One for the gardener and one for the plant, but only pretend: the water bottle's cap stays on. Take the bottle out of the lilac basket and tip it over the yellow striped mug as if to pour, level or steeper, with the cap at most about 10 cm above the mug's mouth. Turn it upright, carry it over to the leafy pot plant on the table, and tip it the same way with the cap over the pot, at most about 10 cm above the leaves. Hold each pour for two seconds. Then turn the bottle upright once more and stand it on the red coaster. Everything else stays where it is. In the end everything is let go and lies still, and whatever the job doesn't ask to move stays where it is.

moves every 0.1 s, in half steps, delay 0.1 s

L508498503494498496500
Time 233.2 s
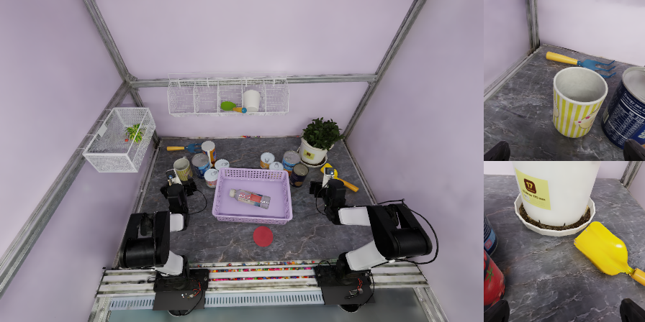C552 R593703378514543589599491489089 L423694374471528591594492533089

L518496507489496491500
L533488513479492482500
L545472517476490476500
L551474510466484469500
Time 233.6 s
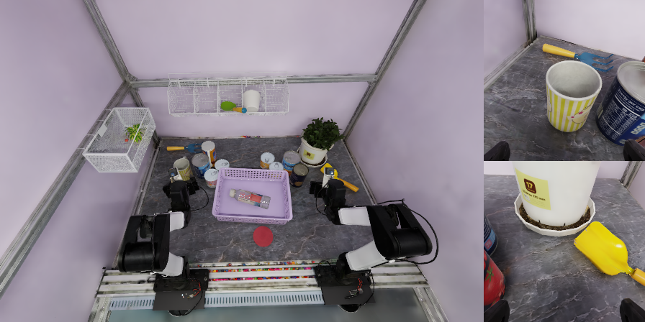C552 R593703378514543589599491489089 L428691377473536589594489533089

L552490498456480467500
L555506488448478466500
L558514480444474468500
L560520476442472468500
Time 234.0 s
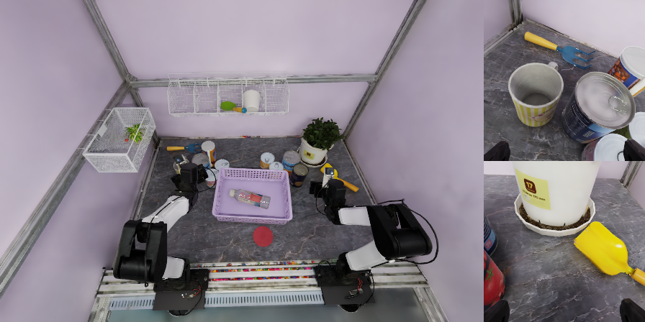C552 R593703378514543589599491489089 L439684381477553581589479539089

L564528475440470469500
L567532469440468471500
L569528463444468474500
L543524461457472483500
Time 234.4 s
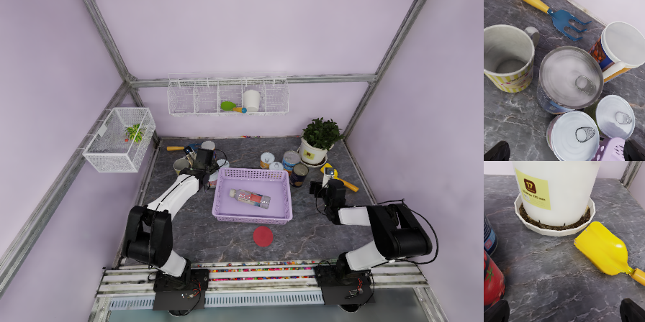C552 R593703378514543589599491489089 L454685383481574564581475553089

L543524457459472485500
L551522458459472485500
L553514468465476485500
L563514463465476485500
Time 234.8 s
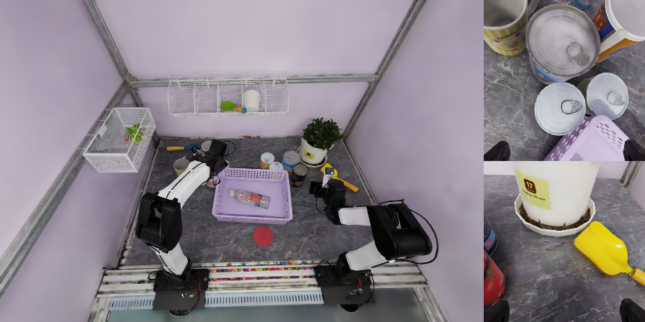C552 R593703378514543589599491489089 L462686381481584551574478564089

L564518453463472485500
L559516456465472485500
L564522451465472485500
L564524443465472487500
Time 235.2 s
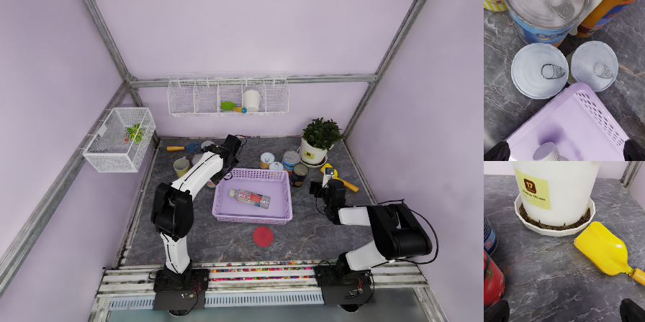C552 R593703378514543589599491489089 L474687379485591539565479573089

L566522443465470487500
L571524439467470487500
L567524435467470487500
L565526433467468489500
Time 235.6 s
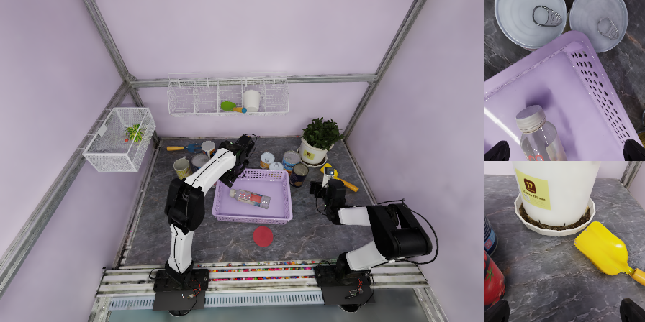C552 R593703378514543589599491489089 L489690374491596526554483583089

L544520445472474494500
L542520445474474494500
L538520445476476494500
L540518447476476494500
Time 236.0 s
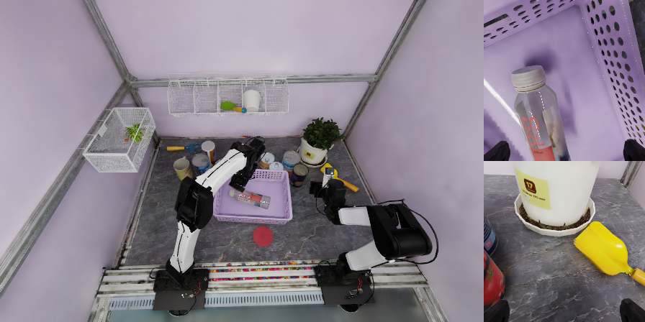C552 R593703378514543589599491489089 L498692369495598517545487588089

L538518451478480496500
L529516456480482499500
L519514461482484501500
L513510465484486503500
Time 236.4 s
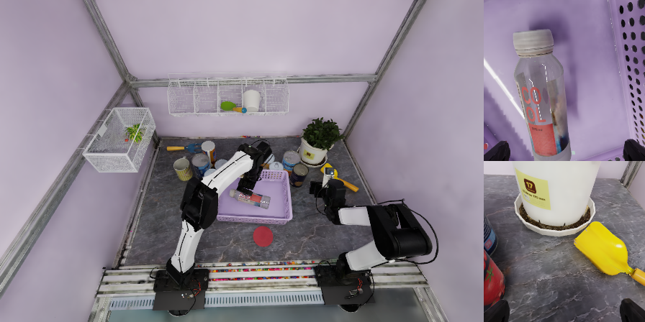C552 R593703378514543589599491489089 L506695364500599511537490593089

L508508469486490503500
L506510468486490505500
L504510470486492505500
L504510470486492505500
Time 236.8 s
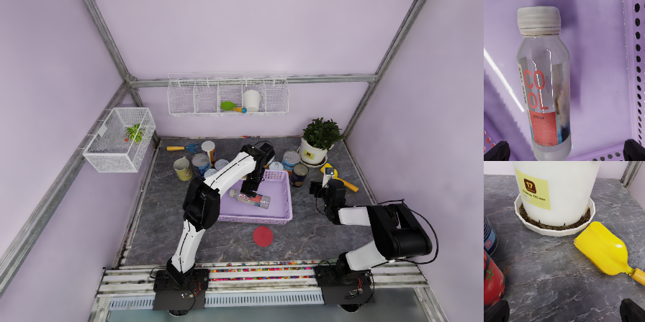C552 R593703378514543589599491489089 L509695363502600509533491594089

L504512470486492505500
L500508472488494505500
L496508476489496507500
L492506479489496507500
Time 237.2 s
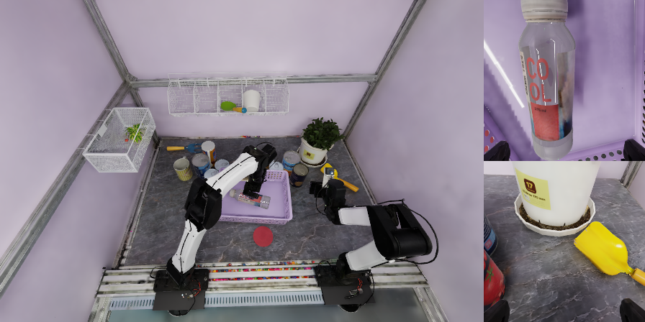C552 R593703378514543589599491489089 L510696361503600507531493595089

L489506481489496507500
L489506481489498507500
L489506481489498507500
L489506483491498507500
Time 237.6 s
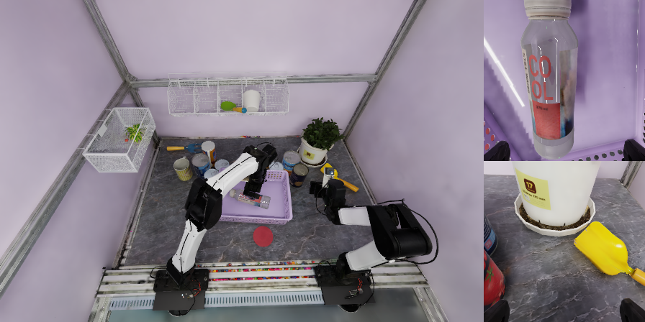C552 R593703378514543589599491489089 L511696361502600506530494595089

L491504485494498506500
L495500492
L498500496
hold
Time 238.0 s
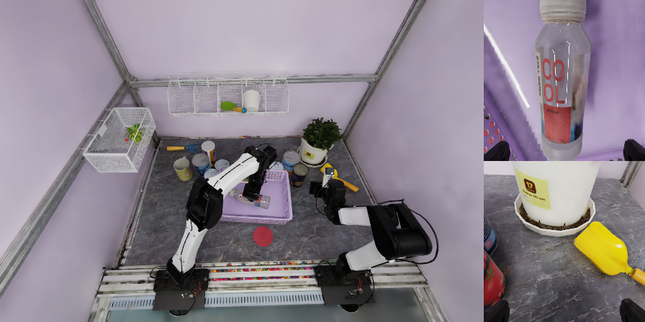C552 R593703378514543589599491489089 L509696359499600502529498596089

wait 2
L502526502498502500500
L502552500
L502552500498502502500
L502558502
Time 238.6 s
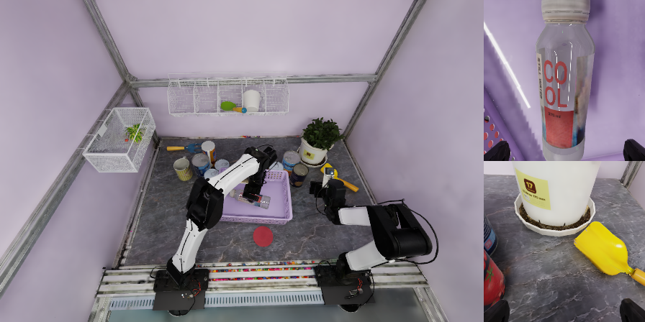C552 R593703378514543589599491489089 L509701358498600500529501596089

L507550509500502498500
L505550508
L503548508
L504534506
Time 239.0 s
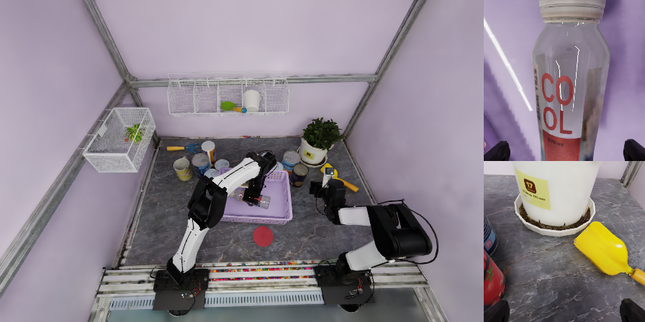C552 R593703378514543589599491489089 L509707358497600499529502596089

L502528506
L503524508500502498500
L500528506
L500528504
